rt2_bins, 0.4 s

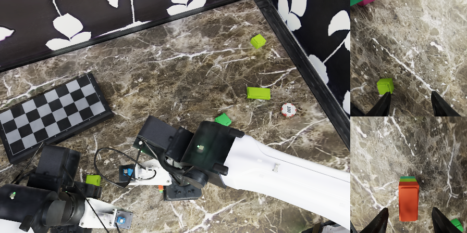R 251 -58 127, 10 19 -98, 96 -27 5, 59. L 254 126 91, 1 -19 -98, -85 52 -10, 56. Camera 132 -15 763, 36 -14 -92, -35 -94 0

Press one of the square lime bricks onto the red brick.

0 152 88 127 127 127 124 92 180 125 116 127 126 147 105
